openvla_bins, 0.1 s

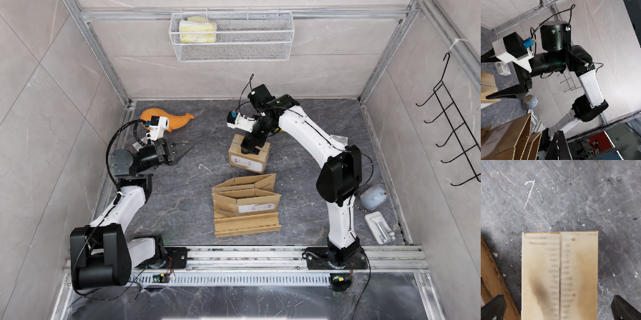R 30 -69 908, -39 34 85, 32 -82 47, 94. L -146 -45 734, 94 -33 5, 1 -12 -99, 0. Camera 922, -1 -51 -86

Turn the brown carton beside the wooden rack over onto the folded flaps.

128 128 128 128 128 127 255 128 128 128 128 128 128 0
